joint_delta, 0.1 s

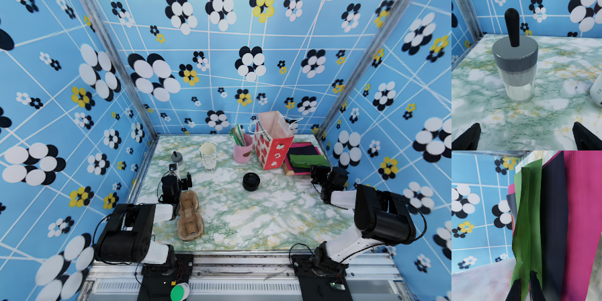R joints -18 99 33 44 -16 85, 428 -401 86, 93 -3 -36, -36 2 -93, 8. L joints -1 88 20 45 -9 -3, 378 317 77, 91 12 -40, 13 -99 -2, 93. Camera -48 67 797, 64 1 -77, 0 -100 0

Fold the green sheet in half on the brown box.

R500500500500500500499
